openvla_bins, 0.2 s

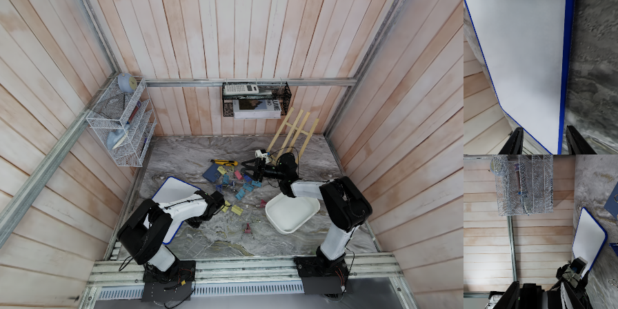R 53 56 833, -98 -15 14, 0 66 76, 44. L -214 277 852, -62 30 73, 67 69 28, 41. Camera 884, 0 -63 -78

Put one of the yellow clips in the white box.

128 128 128 128 128 128 122 133 117 116 130 129 128 110
